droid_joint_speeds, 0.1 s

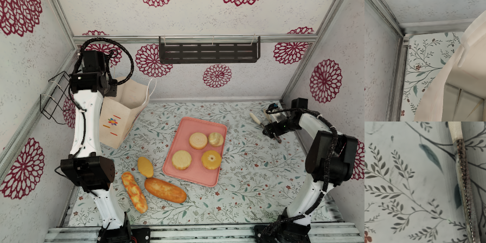R joints -16 113 84 -40 -17 -35, 452 -383 100, 45 17 -88, 38 -92 2, 89. L joints 6 110 131 -66 -10 11, 477 380 365, 70 23 -67, 7 -96 -26, 4. Camera -136 78 881, 64 -1 -77, -2 -100 -1

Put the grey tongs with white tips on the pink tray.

[-0.23, 0.12, 0.14, 0.00, -0.02, 0.01, 0.10, 0.15, -0.03, -0.25, 0.28, 0.18, -0.22, 1.00]
